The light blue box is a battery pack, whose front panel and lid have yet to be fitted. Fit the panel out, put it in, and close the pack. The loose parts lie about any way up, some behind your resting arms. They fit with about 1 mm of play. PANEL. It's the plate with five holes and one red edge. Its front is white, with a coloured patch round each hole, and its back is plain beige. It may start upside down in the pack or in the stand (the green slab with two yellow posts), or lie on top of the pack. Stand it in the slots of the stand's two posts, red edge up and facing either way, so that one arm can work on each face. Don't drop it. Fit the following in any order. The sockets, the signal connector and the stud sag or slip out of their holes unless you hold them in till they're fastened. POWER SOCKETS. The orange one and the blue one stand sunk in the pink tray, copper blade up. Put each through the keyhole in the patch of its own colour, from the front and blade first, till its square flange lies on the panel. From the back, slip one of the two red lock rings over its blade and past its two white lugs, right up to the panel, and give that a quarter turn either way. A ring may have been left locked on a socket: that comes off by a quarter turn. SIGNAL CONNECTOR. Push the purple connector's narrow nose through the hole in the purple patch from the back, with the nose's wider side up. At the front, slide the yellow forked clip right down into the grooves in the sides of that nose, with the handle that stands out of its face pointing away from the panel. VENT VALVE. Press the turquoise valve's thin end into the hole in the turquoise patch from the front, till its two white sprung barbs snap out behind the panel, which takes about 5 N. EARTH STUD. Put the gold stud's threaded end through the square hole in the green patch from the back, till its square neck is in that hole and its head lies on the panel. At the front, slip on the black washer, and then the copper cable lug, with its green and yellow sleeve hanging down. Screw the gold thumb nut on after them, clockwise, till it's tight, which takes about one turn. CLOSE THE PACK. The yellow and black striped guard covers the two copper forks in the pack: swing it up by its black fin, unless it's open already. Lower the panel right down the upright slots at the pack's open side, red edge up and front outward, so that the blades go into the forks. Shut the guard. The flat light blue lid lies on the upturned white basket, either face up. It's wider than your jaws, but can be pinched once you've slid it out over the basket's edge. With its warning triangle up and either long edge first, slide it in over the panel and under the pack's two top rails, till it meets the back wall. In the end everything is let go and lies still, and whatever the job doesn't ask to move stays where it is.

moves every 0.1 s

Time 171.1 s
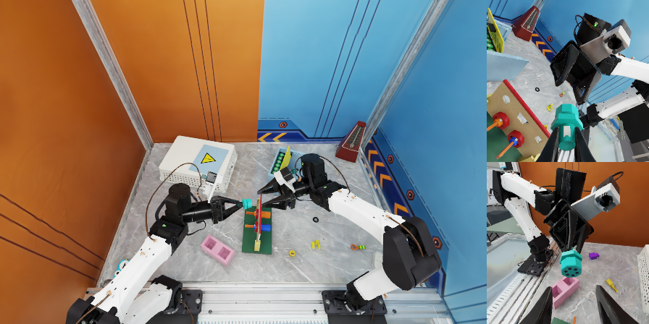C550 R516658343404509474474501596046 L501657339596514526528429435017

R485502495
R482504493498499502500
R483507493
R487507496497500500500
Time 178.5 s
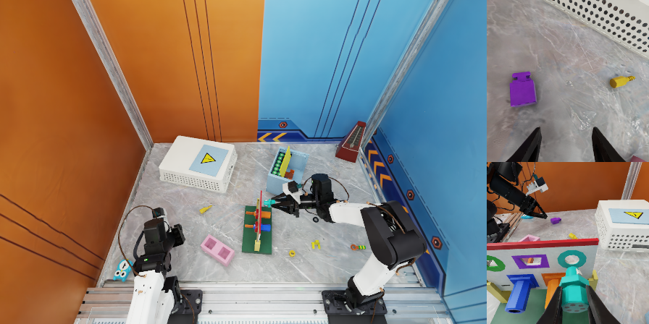C550 R530691359402521508508502600026 L435708341494569572595482525053

L472515502498485511500
L473516501498486510500
L476516499497487509500
L481510499499490507500
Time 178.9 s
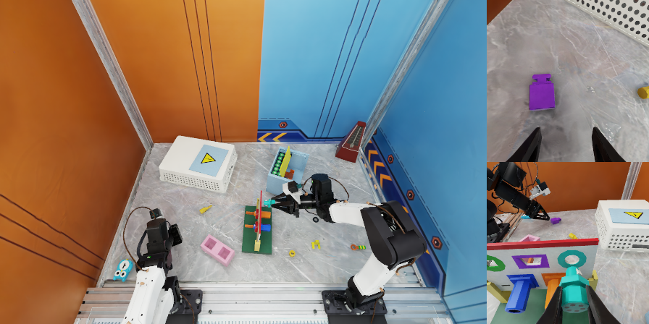C550 R530691359402521508508502600026 L428712342479569569593491536053

L484508499499491507500
L486508498498492506500
L486510496497493506500
L487511496497493505500
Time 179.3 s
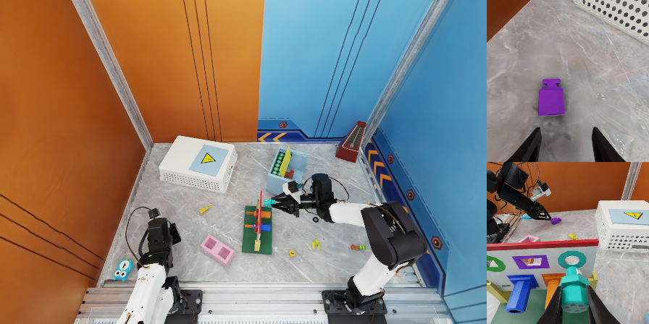C550 R530691359402521508508501600026 L426713343473568569591495541053

L487512495497493505500
L487512495497493505500
L489509495497494504500
L491507495497495503500
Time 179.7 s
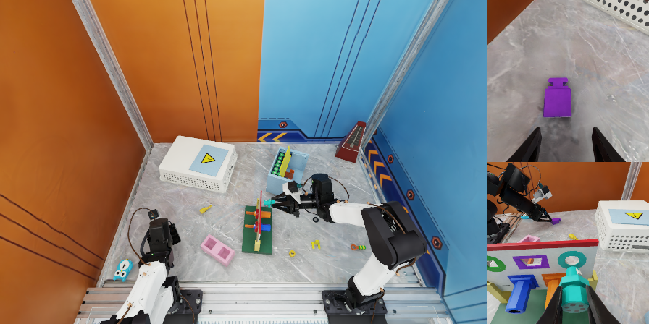C550 R530691359402521508508501600026 L424716343469568567590498544053

L494506495497496503500
L494505495498496502500
L495506494497496502500
L495507493497497502500
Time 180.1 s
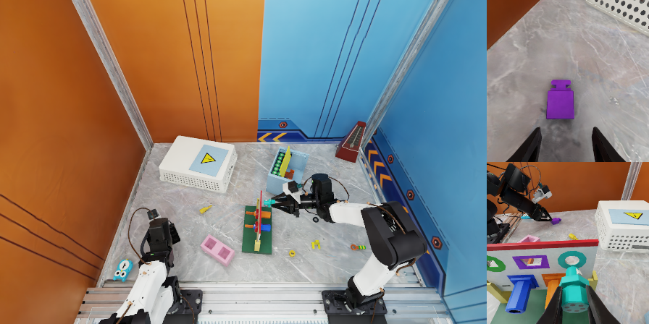C550 R530691359402521508508501600026 L423716343467567566589498546053

L496507494497498502500
L498505495497499501500
L499502498
hold
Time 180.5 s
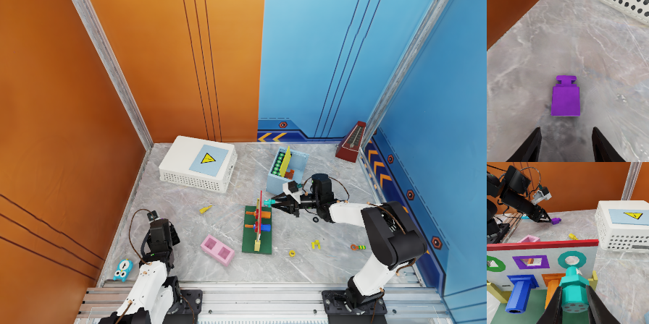C550 R530691359402521508508501600026 L422717342465568564588500547053

hold
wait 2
L496504507
L491508515500501500500
L490508520
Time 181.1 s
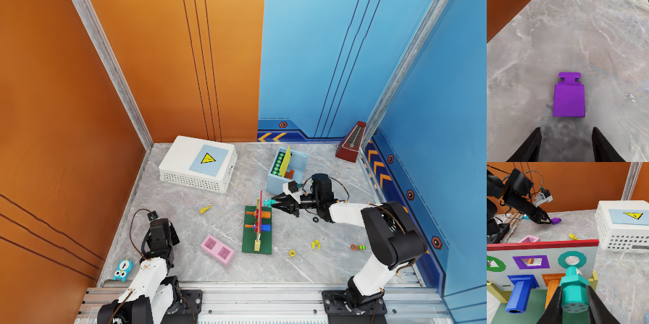C550 R530691359402521508508501600026 L421722342465572559587503549053

L491502523505503501500
L495491526510504502500
L496493522508504501500
L497494518507503501500
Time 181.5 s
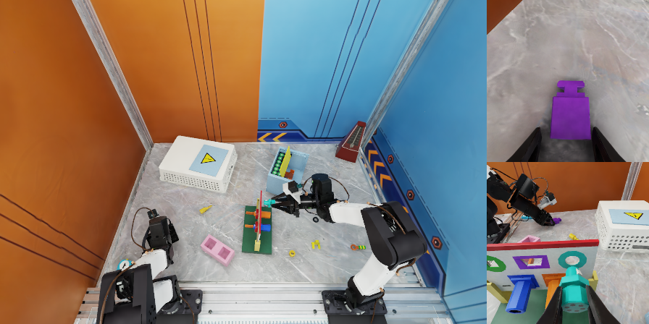C550 R530691359402521507508501600026 L419724345465571561588503548053

L497495515505503501500
L499495511504503500500
L500495508503502500500
L500496507503502500500
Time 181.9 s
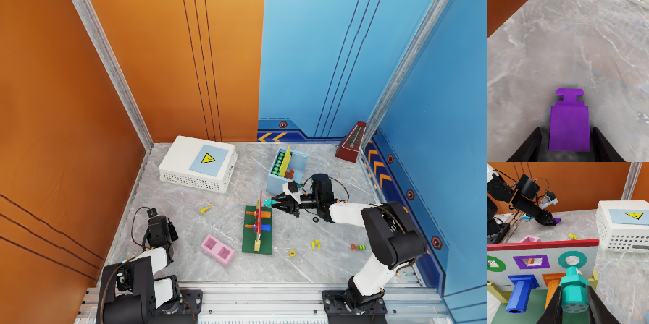C550 R530691359402521507508501600026 L418724347465569563588502548053

L500495507503502500500
L500495506503502500500
L500495505
L500496505502501500460
